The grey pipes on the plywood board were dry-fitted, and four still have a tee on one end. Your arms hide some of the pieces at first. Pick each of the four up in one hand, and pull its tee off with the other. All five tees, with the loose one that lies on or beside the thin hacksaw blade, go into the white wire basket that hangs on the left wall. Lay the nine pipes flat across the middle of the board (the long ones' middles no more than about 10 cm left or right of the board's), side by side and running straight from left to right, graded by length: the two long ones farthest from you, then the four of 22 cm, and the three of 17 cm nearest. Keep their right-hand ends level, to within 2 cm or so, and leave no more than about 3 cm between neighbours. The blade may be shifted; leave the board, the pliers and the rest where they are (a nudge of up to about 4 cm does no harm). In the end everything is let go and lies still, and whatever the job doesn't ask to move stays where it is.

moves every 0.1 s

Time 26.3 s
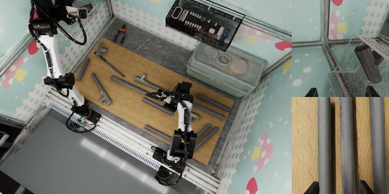C571 R537780340461589525549497587052 L421685437540540582495591458056

R520496500501497504500 L523516477487496496507
R522496500501497504500 L524512470488496496500
R520495499501497504500 L521514467487496496500
R520495500501497505500 L519521467484497496500
R520495499501497505500 L517531470481499496500
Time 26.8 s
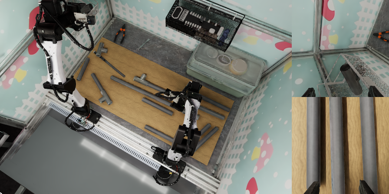C571 R548780341459588525549497587052 L433686424544547577497586449060

R520496499501497505500 L516539471478500496500
R519496498501496505500 L514544472475501496500
R519496498501496505500 L514544471475503495500
R519495498501497505500 L513545470474504494500
R519495497500497505500 L515546467473506494500
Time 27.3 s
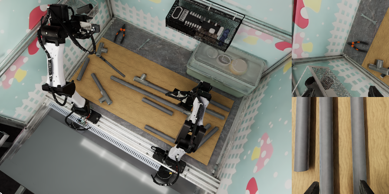C571 R559780342457587526547497588052 L438699414549562561498571429060

R519495497500497506500 L516543466474507493500
R519496497500497506500 L518543466474507492500
R518497496500498506500 L519542465475507492500
R517496495500498506500 L520540464475506492500
R517495496500498506500 L521537464476505491500
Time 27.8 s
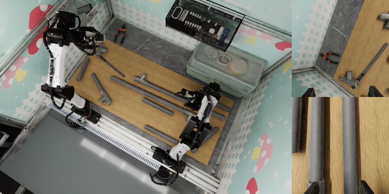C571 R569781342455585526546497589052 L444713403558572538495549413060

R518495496500498506500 L522535464476504491500
R518496496500498506500 L523533465477503490500
R517497495500498507500 L525531466478502490500
R515498495500498507500 L524527469481501490500
R512498495499498507500 L523522474484499490500
